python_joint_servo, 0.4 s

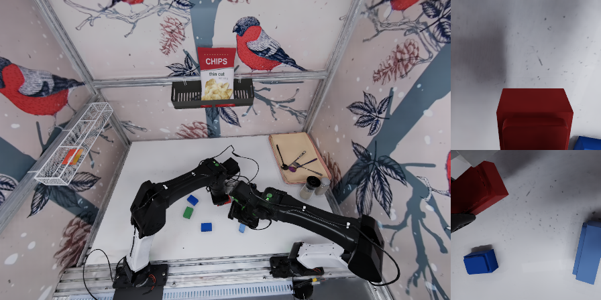R joints 54 70 55 -53 -2 72, 155 -80 142, 18 35 -92, -29 -87 -39, 59. L joints -50 119 102 -70 1 28, 257 -14 95, 1 -4 -100, -98 -20 0, 31. Camera -125 -28 871, 66 -2 -75, -5 -100 -2
right.servo_j([0.935, 1.216, 0.965, -0.925, -0.031, 1.264])
right.gripper.move(0.059)
left.servo_j([-0.868, 2.080, 1.781, -1.229, 0.018, 0.487])
left.gripper.move(0.031)

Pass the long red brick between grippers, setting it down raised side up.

right.servo_j([1.168, 1.482, 1.017, -1.116, 0.404, 1.564])
right.gripper.move(0.060)
left.servo_j([-0.873, 2.108, 1.801, -1.281, -0.003, 0.507])
left.gripper.move(0.020)
